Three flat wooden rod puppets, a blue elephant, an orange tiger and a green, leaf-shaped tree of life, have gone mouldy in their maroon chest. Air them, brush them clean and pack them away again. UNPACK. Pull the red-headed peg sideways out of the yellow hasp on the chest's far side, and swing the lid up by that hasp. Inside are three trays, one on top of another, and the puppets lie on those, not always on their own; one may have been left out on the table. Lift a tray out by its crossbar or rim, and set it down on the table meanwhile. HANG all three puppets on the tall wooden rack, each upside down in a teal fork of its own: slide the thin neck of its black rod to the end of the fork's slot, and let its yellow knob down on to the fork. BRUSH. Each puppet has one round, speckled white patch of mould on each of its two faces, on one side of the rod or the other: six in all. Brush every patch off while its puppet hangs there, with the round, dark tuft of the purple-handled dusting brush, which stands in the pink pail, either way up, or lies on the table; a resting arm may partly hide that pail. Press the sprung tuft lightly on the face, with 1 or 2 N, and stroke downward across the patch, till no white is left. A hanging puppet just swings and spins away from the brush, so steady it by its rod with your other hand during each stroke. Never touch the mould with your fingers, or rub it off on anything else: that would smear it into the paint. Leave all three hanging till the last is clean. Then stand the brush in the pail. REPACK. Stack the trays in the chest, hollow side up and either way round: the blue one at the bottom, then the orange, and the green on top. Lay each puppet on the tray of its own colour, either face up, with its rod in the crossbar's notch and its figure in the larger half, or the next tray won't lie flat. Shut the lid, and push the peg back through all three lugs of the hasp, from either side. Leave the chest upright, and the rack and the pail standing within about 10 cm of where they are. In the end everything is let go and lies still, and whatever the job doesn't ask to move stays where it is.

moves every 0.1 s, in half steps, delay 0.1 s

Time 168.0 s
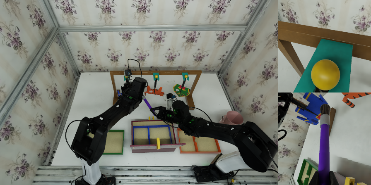C552 R522686365426537556557578524015 L485671402468539586594501534012

R513520454494504494490
R509520452494502494490
R506510456495500496490
R503506453496498499490
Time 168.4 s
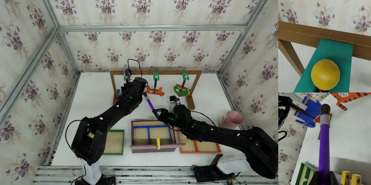C552 R525686363432538562561577520015 L485671402468539586594501534012

R505508453496498499490
R501510456494494498490
R496512461494492498490
R493512464494490498490
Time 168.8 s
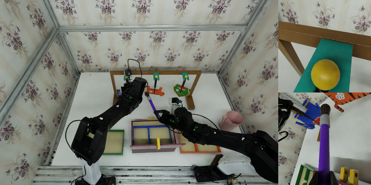C552 R527685361435538566562576518015 L485671402468539586594501534012

R491514463494488498490
R489514463494486498490
R489514463494486498490
R489510469494488500490
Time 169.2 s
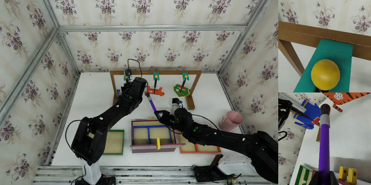C552 R527686360435538566563576518015 L485671402468539586594501534012

R490506478496490501490
R494502487497494501490
R496502492
hold
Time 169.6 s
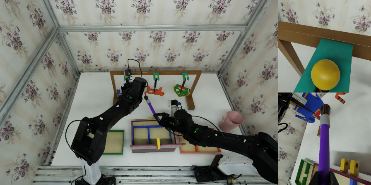C552 R526687357432540562562576519015 L485671402468539586594501534012

hold
hold
hold
R523506505513494494490 L498498499503500499535
R546514508526488485490 L498498499503500499535
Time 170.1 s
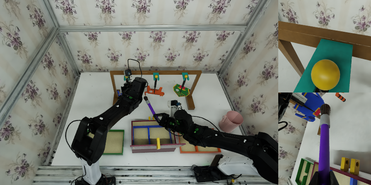C552 R526687356432540561562576520015 L485671402469540586594501534016

R561516511536484478490 L497498501503498499525
R565506519545480479490 L497488503505498497500
R557494518551478479490 L507474479507498498500
R554490515554476477490 L515464454507498498500
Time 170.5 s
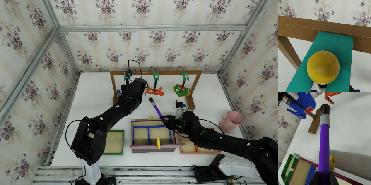C552 R537693358433540562568566531015 L485673401469541586595502533046

R551486512555474478490 L535456436509502499500
R550484514555476478490 L546448431513506498500
R530482510545480485490 L528456452514502496500
R527482509543480483490 L534474473518508497500
